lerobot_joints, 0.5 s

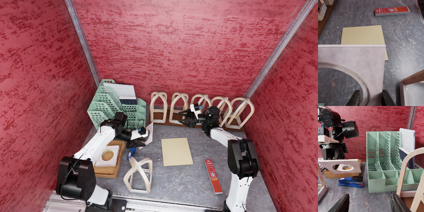R joints 11 119 80 47 -80 7, 442 -53 247, -1 100 1, 100 1 0, 50. L joints -5 87 68 -59 52 76, 286 150 181, 7 -80 -60, -100 -8 -1, 25. Camera -78 53 872, 69 4 -72, 9 -100 3
{"right_j1.pos": 10.5, "right_j2.pos": 119.1, "right_j3.pos": 79.8, "right_j4.pos": 46.8, "right_j5.pos": -79.8, "right_j6.pos": 7.1, "right_grip.pos": 57, "left_j1.pos": -4.5, "left_j2.pos": 87.1, "left_j3.pos": 67.9, "left_j4.pos": -58.6, "left_j5.pos": 52.4, "left_j6.pos": 75.8, "left_grip.pos": 28}

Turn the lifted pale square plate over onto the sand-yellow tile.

{"right_j1.pos": 10.5, "right_j2.pos": 119.1, "right_j3.pos": 79.8, "right_j4.pos": 46.8, "right_j5.pos": -79.8, "right_j6.pos": 7.1, "right_grip.pos": 57, "left_j1.pos": -12.3, "left_j2.pos": 89.9, "left_j3.pos": 62.7, "left_j4.pos": -20.0, "left_j5.pos": 68.4, "left_j6.pos": 45.7, "left_grip.pos": 0}
